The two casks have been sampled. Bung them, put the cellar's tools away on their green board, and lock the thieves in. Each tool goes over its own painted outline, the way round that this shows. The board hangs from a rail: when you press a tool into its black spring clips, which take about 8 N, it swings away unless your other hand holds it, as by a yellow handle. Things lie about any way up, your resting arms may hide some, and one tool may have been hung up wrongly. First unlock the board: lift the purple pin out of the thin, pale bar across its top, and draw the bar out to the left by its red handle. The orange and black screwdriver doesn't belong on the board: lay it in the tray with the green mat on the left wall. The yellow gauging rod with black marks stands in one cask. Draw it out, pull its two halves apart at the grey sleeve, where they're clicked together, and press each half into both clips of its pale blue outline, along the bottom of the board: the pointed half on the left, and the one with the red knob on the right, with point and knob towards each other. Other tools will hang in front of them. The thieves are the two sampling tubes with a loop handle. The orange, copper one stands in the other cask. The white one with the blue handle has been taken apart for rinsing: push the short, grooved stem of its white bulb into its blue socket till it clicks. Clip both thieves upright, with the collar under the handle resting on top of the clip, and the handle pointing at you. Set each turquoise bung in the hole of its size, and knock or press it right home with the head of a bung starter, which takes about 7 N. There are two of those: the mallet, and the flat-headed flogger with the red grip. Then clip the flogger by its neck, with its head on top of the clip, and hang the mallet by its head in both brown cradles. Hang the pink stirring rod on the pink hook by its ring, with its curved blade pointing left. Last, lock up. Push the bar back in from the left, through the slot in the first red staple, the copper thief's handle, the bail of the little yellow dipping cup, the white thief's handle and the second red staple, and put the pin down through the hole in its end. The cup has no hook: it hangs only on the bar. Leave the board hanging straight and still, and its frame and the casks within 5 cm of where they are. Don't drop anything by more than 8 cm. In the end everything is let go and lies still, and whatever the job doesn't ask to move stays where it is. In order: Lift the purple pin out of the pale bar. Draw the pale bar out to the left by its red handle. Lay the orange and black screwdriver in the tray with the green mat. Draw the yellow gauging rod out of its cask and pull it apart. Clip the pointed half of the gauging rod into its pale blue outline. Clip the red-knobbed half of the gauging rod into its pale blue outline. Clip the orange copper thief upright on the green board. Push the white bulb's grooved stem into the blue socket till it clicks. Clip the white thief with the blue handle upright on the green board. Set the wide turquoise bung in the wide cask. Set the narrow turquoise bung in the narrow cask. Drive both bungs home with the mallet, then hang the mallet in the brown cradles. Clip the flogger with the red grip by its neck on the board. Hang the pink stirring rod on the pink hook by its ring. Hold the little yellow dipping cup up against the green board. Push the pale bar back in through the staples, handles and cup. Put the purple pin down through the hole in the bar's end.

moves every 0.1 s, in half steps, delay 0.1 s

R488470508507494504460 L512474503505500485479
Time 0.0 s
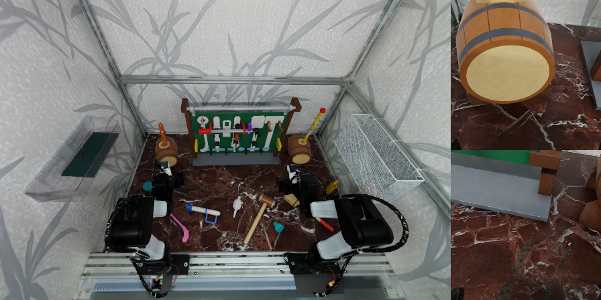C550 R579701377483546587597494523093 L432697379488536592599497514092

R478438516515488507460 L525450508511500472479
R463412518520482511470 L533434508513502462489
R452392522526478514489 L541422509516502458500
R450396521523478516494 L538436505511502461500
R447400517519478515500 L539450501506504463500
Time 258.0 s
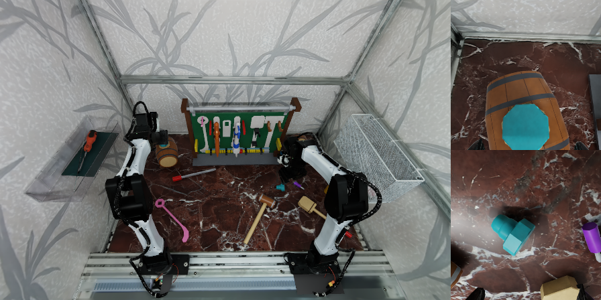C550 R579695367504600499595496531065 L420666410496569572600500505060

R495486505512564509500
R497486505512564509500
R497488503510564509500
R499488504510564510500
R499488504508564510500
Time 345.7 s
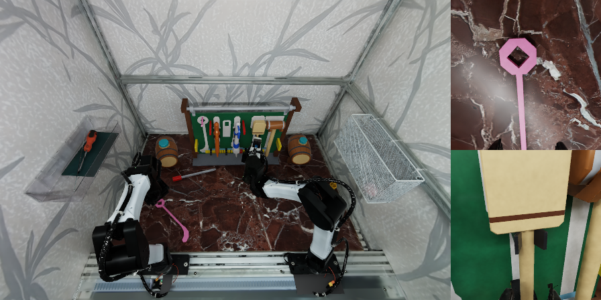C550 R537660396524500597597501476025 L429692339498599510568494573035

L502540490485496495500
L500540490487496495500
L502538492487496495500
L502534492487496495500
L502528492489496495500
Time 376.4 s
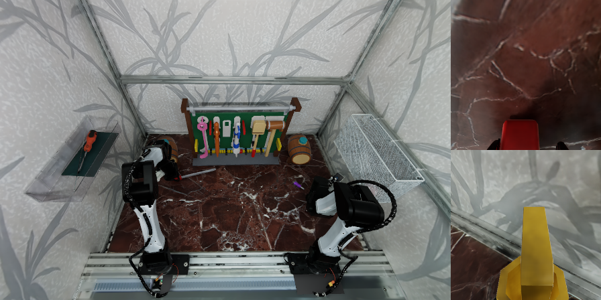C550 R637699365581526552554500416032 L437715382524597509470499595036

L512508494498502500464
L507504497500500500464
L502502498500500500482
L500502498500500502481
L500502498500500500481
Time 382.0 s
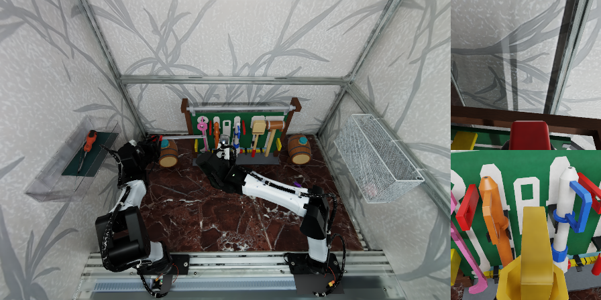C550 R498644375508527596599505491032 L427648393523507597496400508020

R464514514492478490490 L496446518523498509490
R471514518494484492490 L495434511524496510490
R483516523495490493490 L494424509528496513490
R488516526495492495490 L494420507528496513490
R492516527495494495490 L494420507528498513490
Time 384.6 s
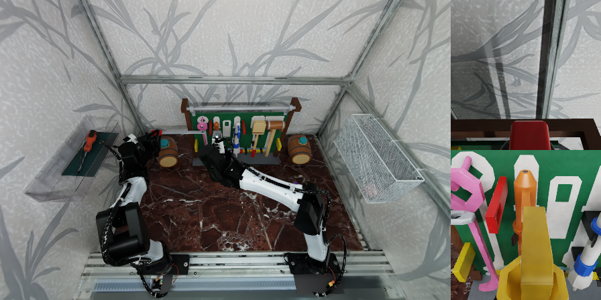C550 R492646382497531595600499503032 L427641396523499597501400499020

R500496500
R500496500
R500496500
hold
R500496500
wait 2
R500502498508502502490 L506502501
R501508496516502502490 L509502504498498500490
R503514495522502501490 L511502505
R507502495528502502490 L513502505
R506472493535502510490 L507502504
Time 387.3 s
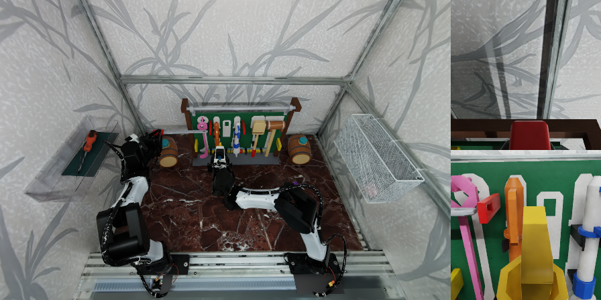C550 R495653381500489599600502500032 L428642396522500598501400500020

R493510496
R494508499
R496506501
R496504501
R496504501
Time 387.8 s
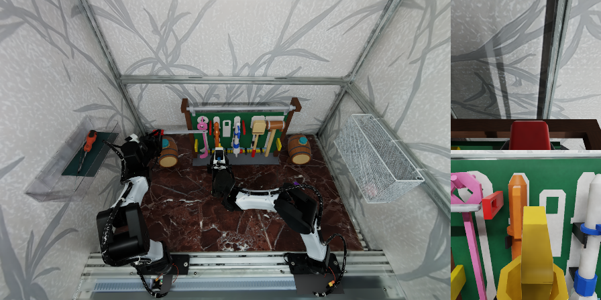C550 R494654380499489599600501501032 L428642396522500598501400500020

R496504501
R498504502
hold
hold
hold
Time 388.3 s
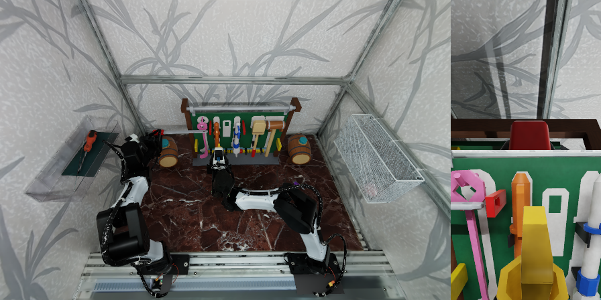C550 R493654380498489599600501502032 L428642396522500598501400500020

hold
L502500500
L506498501
L504498501
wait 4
L502500500
L504500501
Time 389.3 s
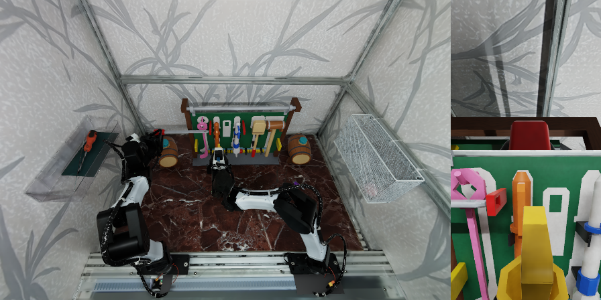C550 R493654380498490599600500502032 L429641397522499598501400499020

L510500502
L514502503
L515504505
L515504505
L509504504
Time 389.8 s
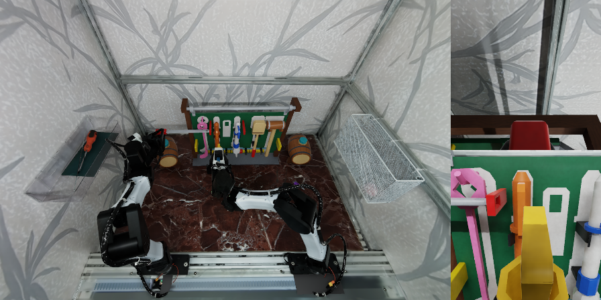C550 R493654380498490599600500502032 L432641397522499597501400499020

L503504503
L498504502
L498504502
L498504502
L498504502
L498504502
L498504502
L498504502
L498504502
L498504502
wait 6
R508500508492500500490 L510502500
R515498516484500500490 L522502501
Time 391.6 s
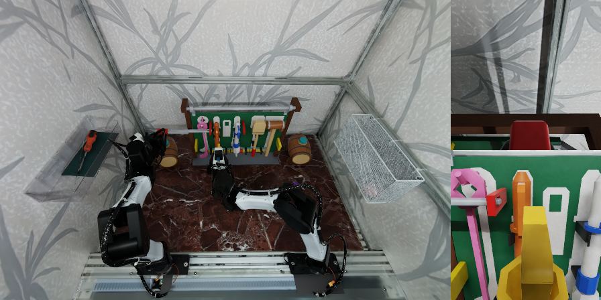C550 R493655380498490599600500502032 L433641397522499598501400499020

R522496521475500501490 L535502500500498498490
R529478525474500504490 L543502500
R537462529473500508490 L538500496
R535458528473500508490 L530502495
R535466526470500507490 L530504493
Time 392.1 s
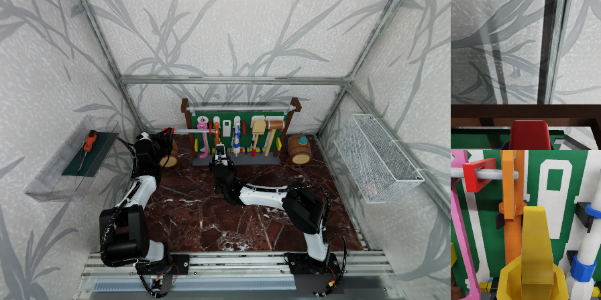C550 R496658384497506600600497503032 L440641398522499597501400499020

R535476524466500505490 L530506493
R530482531472500504490 L520506492
R527480537479500503490 L508506492
R519478525489500504490 L500506492
R510480527495500505490 L497506493
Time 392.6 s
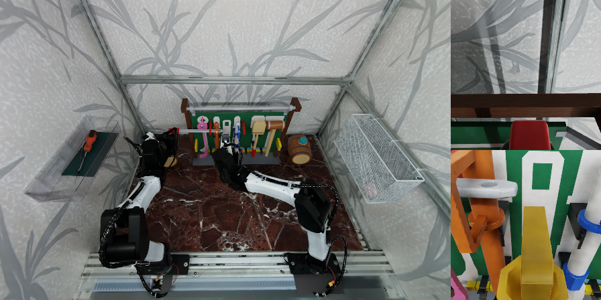C550 R501656391497523597600498503032 L445641398521499598501400499020

R502484525 L497506493
R501480531 L497506493
R501484533 L499506494
R502490527 L501502496
R501492525 L502502498
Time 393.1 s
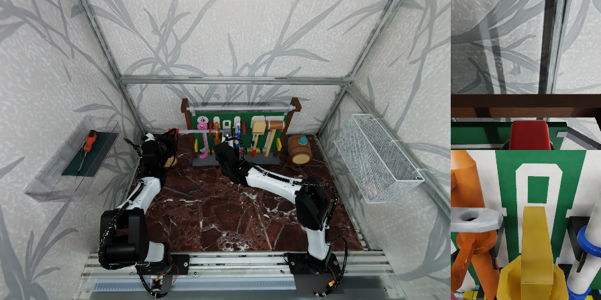C550 R501655396496525597600499504032 L445641398520499598501400499020

R501488525 L504502499
R502484527 L506500499
R504484526 L506500499
R504484519 L504500499
R503486513 L504500499
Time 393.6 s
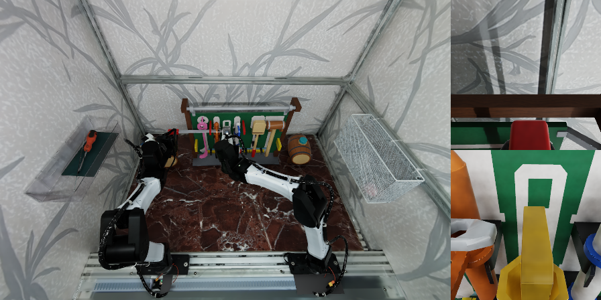C550 R501656399496526597600499504032 L445641397520499598500400499020

R502486511 L504500499
R502486509 L504500499
R504486509
R504486509
R505490507
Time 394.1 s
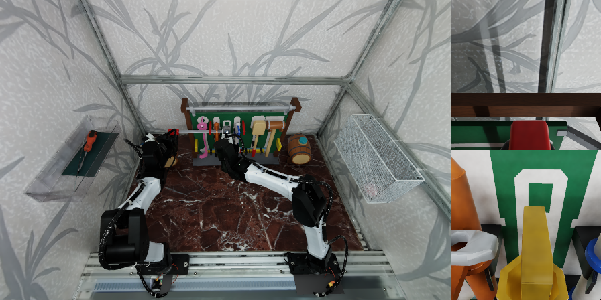C550 R501655400496525597600500504032 L445642397521499598500400499020

R503496505
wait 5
L514500501
L524500501
L532500503
L538500503500496500490
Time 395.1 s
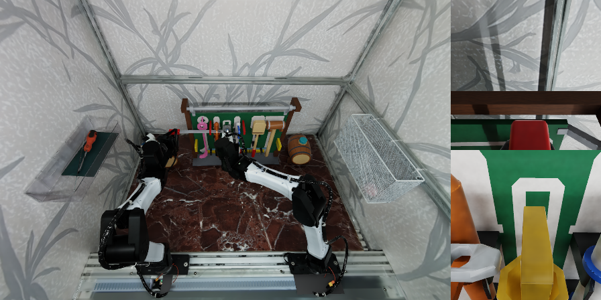C550 R501654400496525597600500504032 L447642397521499598500400499020

L538500503
L536500502
L534500504
L534500504
L536500506
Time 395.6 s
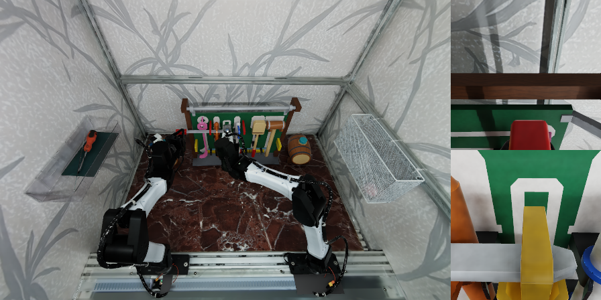C550 R502654400497525597600500503032 L455642397520499598500400499020

L537500506
L529500507
L529500509
L531500509
L533500509
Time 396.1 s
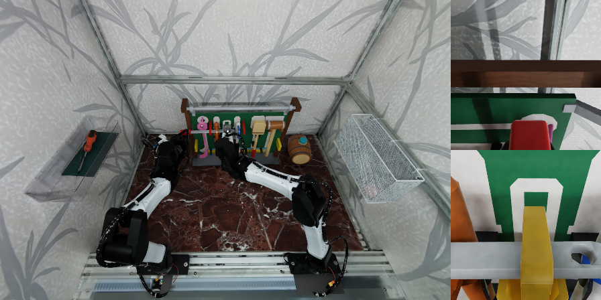C550 R502654400497525597600500503032 L459642397518499598500400499020

L527500508
L526500510
L529500509
L533498509
L535500510500506502490
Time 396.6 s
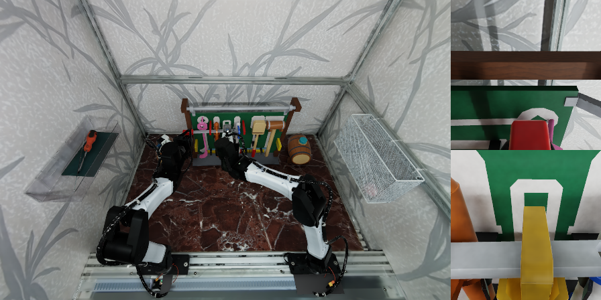C550 R502654400497525597600500503032 L462642397517498598500400499020

L530500511500506502490
L524500510500506502490
L521498509
L519500508
L519498508
L519498508
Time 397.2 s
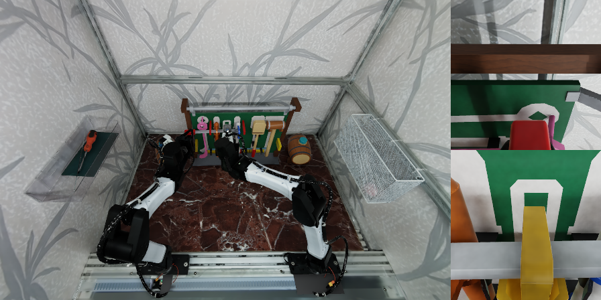C550 R502654400497525597600500503032 L463642397518498598499400498020

L515498507
L505500505
L497500503
L493502503
L493502503
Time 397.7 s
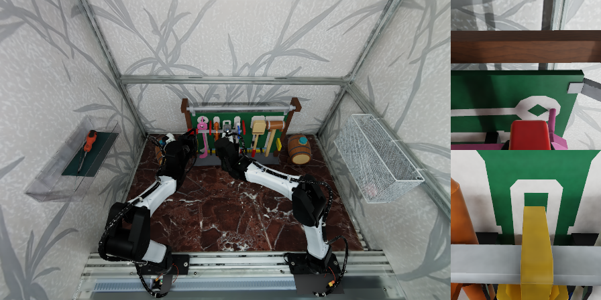C550 R502654400497525597600500503032 L466641398521498598500400498020

L493502503
L493502503
L494502501
L496500501
L496500501
L496500501
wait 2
L504502501
L512502503
L510502502
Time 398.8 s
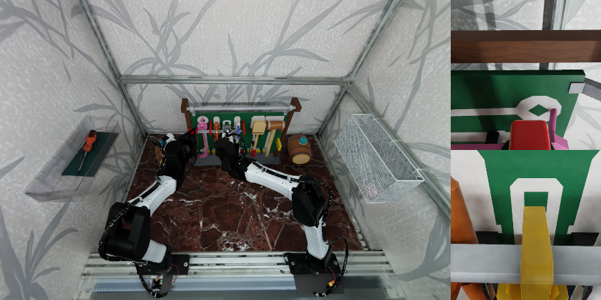C550 R502654400497525597600500503032 L466641398521499598500400499020

L514502501
L516502500
L516502502
L518502502
L516502502
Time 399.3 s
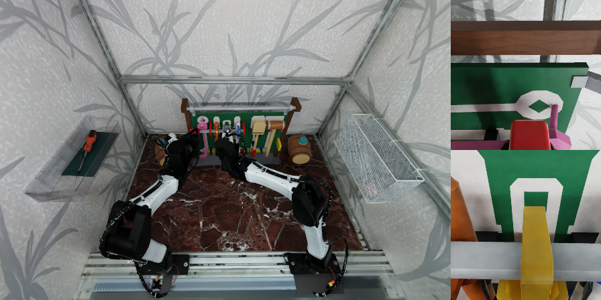C550 R502654400497525597600500503032 L469641399521499598500400499020

L516502500
L516502500
L516502500
L516502502
L516502502
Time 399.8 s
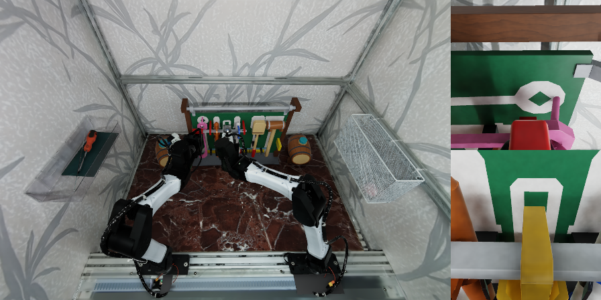C550 R502654400497525597600500503032 L472641399521499598500400499020

L518502500
L516502500
L516502500
L516502500
L516502502498498500490
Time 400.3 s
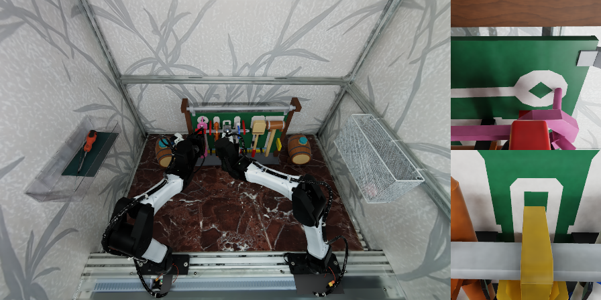C550 R502654400497525597600500503032 L475641399521499598500400499020

L516502502
L516502500
L515502499
L510502500
L504502501
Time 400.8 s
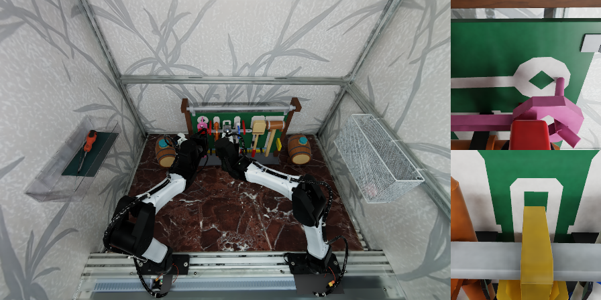C550 R502654400497525597600500503032 L478641399521499598500400499020

hold
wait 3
R500506500
R500512500
R500516500
R500516500
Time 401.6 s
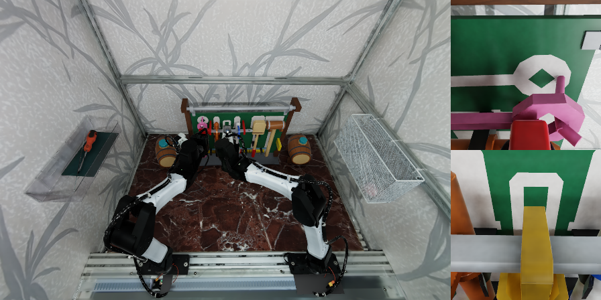C550 R502656400497525597600500503032 L479641399520499598500400499020

R498510502
R498504502
R498500502502502500514 L500502500500498500514
R498502502500502500514 L500502500500498500512
R500502502500502500513 L500502500500498500510
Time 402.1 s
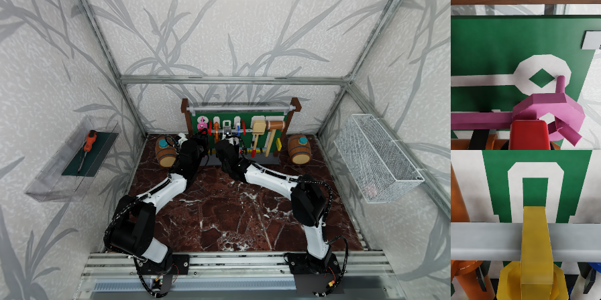C550 R502656400497524597600500503043 L479642399519500598500400500031

R498504502
R498504502 L502498498
L502498498
R503482478502500502500 L500498482
R506462456 L496498464
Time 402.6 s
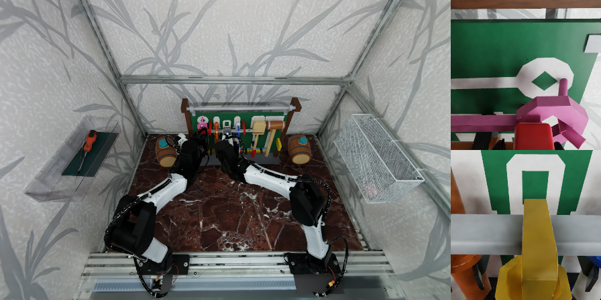C550 R502658400498525597600499502043 L478642399519500598501400500031

R509462434 L490498444
R509458416 L483496430
R515460415494496501500 L481494430
R523468425484494496500 L482500436
R550492442470488489500 L485508458
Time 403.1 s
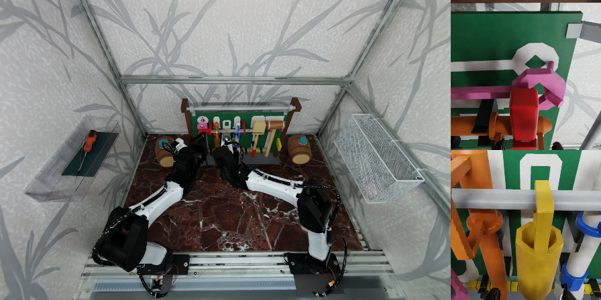C550 R501654388496526596600499505043 L477640389520497598500400497031

R571516450458484484500 L489514475
R585536458455480482500 L493516486
R593548468453480481500 L494518488
R588554473456480484500 L494518488
R582552472458478486500 L496512491
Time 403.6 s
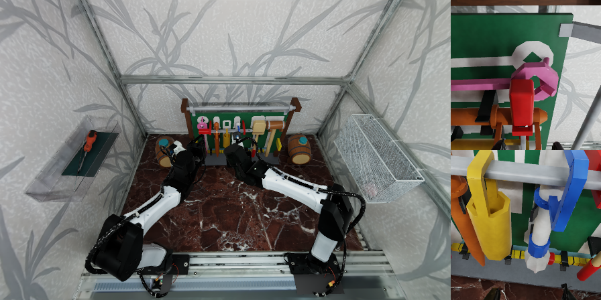C550 R514656384493545589599492511043 L476641387520498598500400498031

R581550469462476487500 L497504493
R583544470464476488500
R558528472473480492500
R556526472473480492500
R560530473473478492500
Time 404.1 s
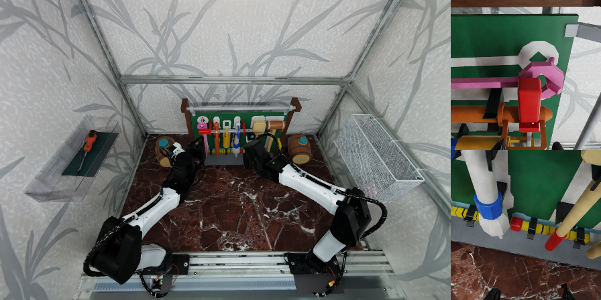C550 R530664383492561579597488519044 L476642385519499598500400499031

R578538471469478491500
R563528473475482492500
R556526470475480494500
R557528468473478494500
R572534465469476493500
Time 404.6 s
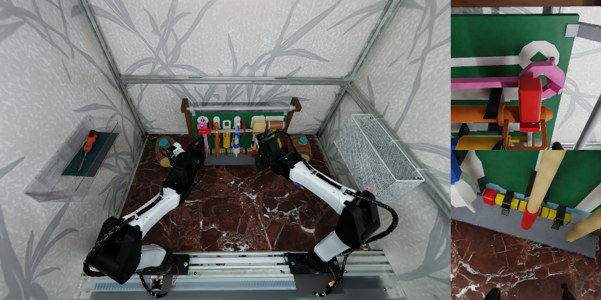C550 R543669383491572569595486527044 L476642385519499598500400499031

R560526469475482494500
R555526463475480494500
R556528461473478494500
R571532459469476493500
R560526462475482494500
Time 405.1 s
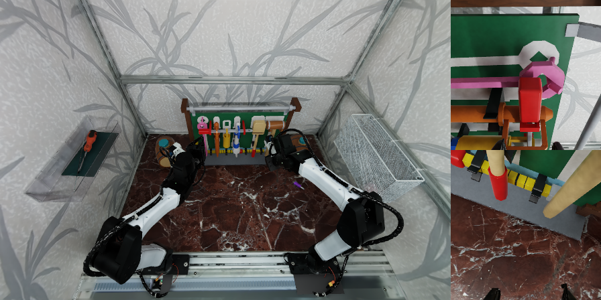C550 R557674383491581558593485535044 L476642385519499598500400499031

R554526461474480496500
R554528461472476496500
R565532459466476496500
R553526465472482498500
R546528467470478497500
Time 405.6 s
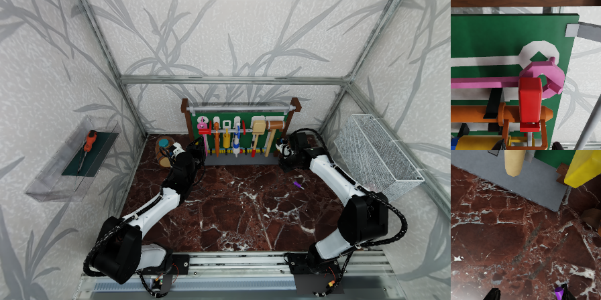C550 R574679381494588547590485541044 L476642385519499598500400499031

R546526467468476497500
R560528469464476496500
R546522467470482497500
R544526461466478498500
R542530458464476498500
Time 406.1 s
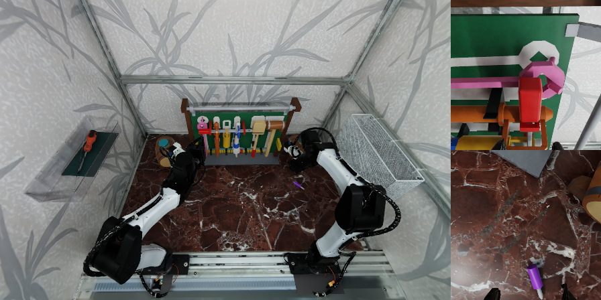C550 R587685380497595532586486549044 L476642385519499598500400499031

R543530463464478498500
R542538460460480497500
R528536457458478497500
R520532459460480495500
R514522458466484496500
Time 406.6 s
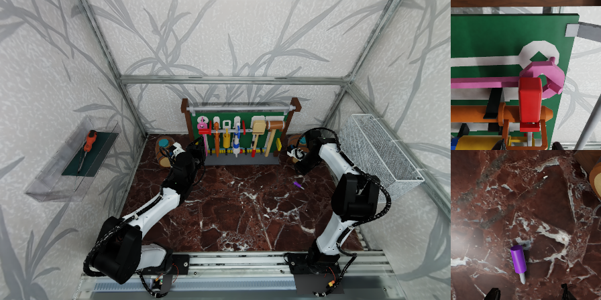C550 R596692379500599514579491561044 L476642385519499598500400499031

R507518459473490500500
R503516462479494501500
R500516465483496502500
R497520467483496504500
R497524467483496504500
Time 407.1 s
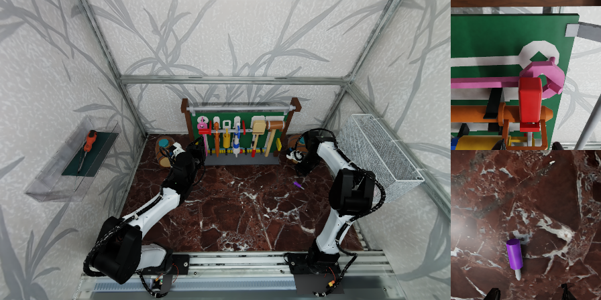C550 R597695378503600509576492564044 L476642385519499598500400499031

R497530467483496504500
R495530466483498504500
R496524464483498504500
R496518464483498504500
R494514462485498505500
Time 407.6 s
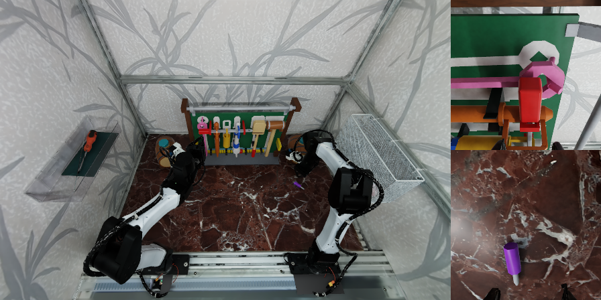C550 R598697379503600508576492565044 L476642385519499598500400499031

R494514462484498507500
R494514462484498507500
R495508468485500505500
R494504474488500506500
R494504482493500505500
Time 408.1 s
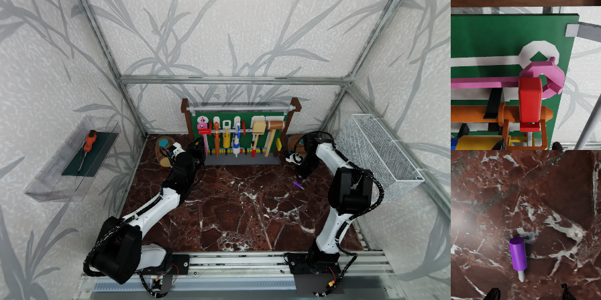C550 R598698376503600504576496565044 L476642385519499598500400499031

R494504490495500505500
R497502495
hold
hold
R499500504
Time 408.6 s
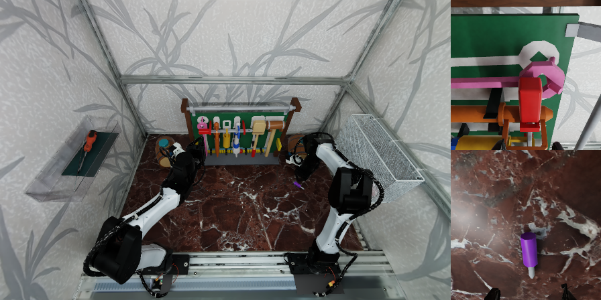C550 R597699374500600500576500565044 L476642385519499598500400499031

R499498504
R501498504
R501498504
R499496504
R501496504
R499496504
R499496504
R499496504
R501496504
R499498504
R500498502
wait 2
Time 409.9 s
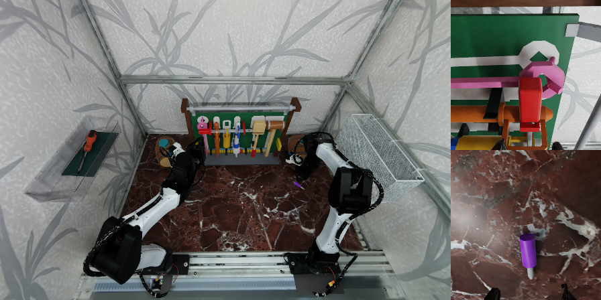C550 R597699374500600501576499566044 L476642385519499598500400499031

R498522498500494498500
R498542498501488496500
R499562496501484494500
R501568494499484494500
R502556500501488494500
R503546505503490495494
R503538505503494495494
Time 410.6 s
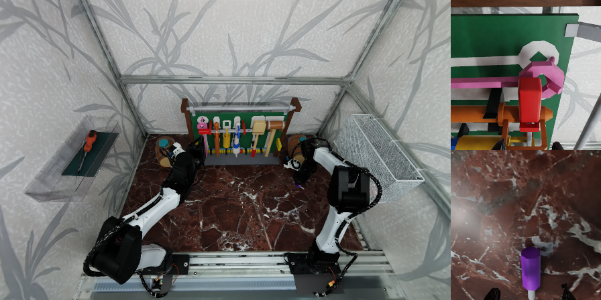C550 R597707373501600500572499570043 L476642385519499598500400499031

R502538500501494494500
R502536498499496496500
R501530494
R501526494
R502526492
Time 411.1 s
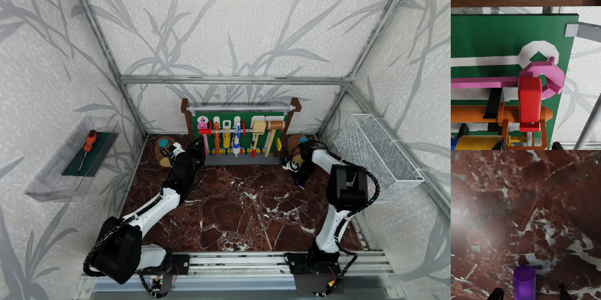C550 R597712375501600501571498571039 L476642385519499598500400499031

R502530492
R502532490
R502526490499498496493
R502520490499498496493
R502514492
